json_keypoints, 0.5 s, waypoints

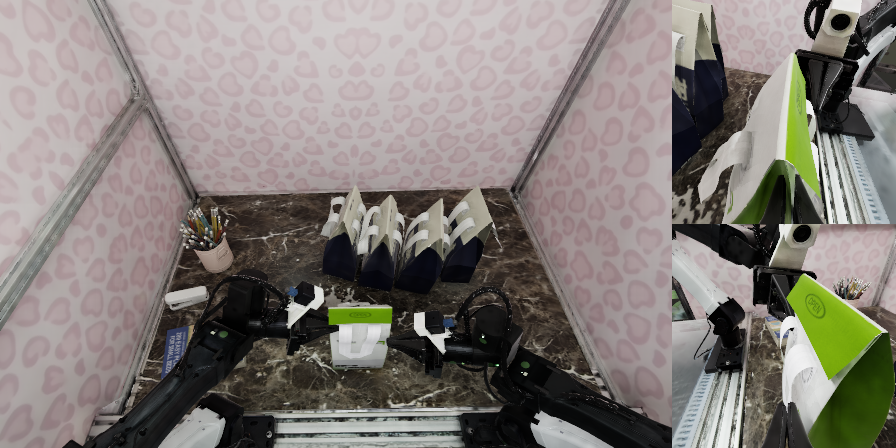R 129 -46 211, 15 98 -14, 99 -16 -3, 0. L 160 71 220, 3 -97 -25, -98 -7 16, 8. Camera -115 56 879, 63 1 -77, -1 -100 -2
{"right": {"points": [110.5, -163.4, 228.0, 118.8, -44.5, 210.8, 138.5, -47.6, 210.3]}, "left": {"points": [156.7, 187.2, 249.8, 146.7, 70.1, 221.8, 174.0, 72.2, 217.3]}}

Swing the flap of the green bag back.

{"right": {"points": [118.7, -158.5, 263.0, 136.9, -39.9, 252.5, 156.4, -44.6, 252.6]}, "left": {"points": [155.9, 187.5, 250.4, 150.5, 70.6, 222.1, 170.2, 72.1, 218.9]}}
